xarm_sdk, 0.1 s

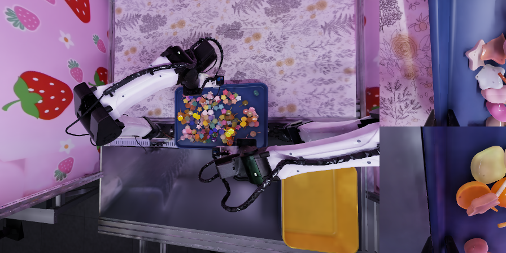R -72 -101 86, 3 -5 -100, 100 0 3, 11. L 186 90 88, 4 -3 -100, -100 0 -4, 11. Camera 5 6 701, 2 17 -98, 1 -98 -17
right.set_servo_cartesian([-72.5, -100.7, 85.6, 178.2, 2.7, 89.7])
right.set_gripper_position(97)
left.set_servo_cartesian([185.6, 90.2, 88.0, -177.9, -1.7, -90.3])
left.set_gripper_position(99)

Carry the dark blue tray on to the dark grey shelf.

right.set_servo_cartesian([-105.1, -93.1, 88.6, 179.1, 0.5, 89.0])
right.set_gripper_position(0)
left.set_servo_cartesian([152.4, 95.3, 83.3, -180.8, -0.4, -90.3])
left.set_gripper_position(0)
